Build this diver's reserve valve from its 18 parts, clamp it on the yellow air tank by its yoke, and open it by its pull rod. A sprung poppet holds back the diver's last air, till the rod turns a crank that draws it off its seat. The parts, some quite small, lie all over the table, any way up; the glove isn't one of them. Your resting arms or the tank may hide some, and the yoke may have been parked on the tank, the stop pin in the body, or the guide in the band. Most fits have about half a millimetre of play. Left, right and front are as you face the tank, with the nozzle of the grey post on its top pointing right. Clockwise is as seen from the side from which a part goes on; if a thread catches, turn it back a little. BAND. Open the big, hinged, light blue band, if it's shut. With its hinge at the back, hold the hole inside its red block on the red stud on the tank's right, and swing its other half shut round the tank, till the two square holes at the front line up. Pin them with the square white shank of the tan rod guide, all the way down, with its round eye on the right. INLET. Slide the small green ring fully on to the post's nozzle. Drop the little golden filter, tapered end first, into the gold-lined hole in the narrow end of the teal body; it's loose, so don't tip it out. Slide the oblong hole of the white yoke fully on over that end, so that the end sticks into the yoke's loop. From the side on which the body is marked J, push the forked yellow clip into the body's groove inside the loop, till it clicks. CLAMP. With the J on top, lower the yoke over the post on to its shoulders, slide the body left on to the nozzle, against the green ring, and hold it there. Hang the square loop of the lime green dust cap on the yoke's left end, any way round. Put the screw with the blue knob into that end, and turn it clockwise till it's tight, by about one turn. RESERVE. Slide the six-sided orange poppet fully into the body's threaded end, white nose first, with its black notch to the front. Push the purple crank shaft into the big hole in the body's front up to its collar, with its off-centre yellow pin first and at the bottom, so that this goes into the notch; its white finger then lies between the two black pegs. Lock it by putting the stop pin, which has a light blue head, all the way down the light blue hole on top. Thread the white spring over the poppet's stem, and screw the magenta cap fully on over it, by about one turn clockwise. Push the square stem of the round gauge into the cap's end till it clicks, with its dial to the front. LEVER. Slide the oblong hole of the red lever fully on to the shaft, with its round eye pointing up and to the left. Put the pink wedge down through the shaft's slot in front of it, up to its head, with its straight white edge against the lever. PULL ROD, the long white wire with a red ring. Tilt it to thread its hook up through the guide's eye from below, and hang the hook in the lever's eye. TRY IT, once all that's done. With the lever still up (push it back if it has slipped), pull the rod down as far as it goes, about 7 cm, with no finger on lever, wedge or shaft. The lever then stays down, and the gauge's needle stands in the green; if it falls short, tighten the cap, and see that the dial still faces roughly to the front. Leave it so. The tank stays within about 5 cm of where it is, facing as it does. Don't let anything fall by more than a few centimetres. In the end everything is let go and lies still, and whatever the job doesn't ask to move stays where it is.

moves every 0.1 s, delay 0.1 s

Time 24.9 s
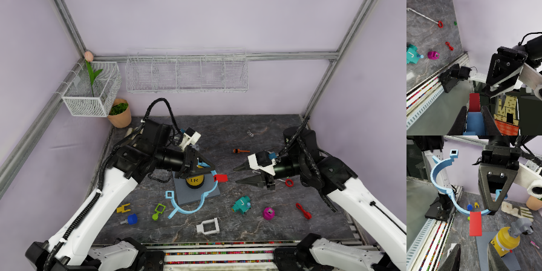C550 R523631319405531495489482598034 L508632325592538498537408486016

L496501504534505496490
L494503503541506496490
L493503503548506497490
L493502503555506497490
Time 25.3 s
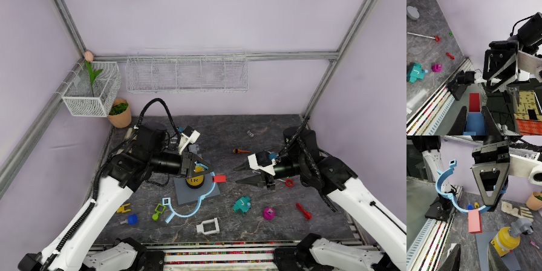C550 R523631319405531495489482598034 L506631324594533504532416456016

L492502502559506498490
L492502502561505499490
L491501503562504500490
L492501502562503501490
